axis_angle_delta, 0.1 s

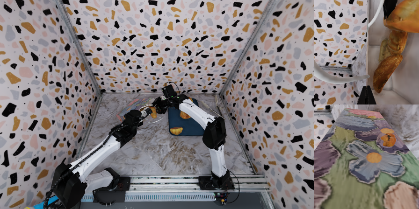R 414 77 199, 22 71 -67, -35 -59 -73, 48. L 340 180 247, 91 2 -42, -36 -51 -78, 2. Camera -133 64 896, 64 -2 -77, -1 -100 2

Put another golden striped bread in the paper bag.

right gripper: 4.2
left position: 0.0 0.0 0.0; gripper: 0.0
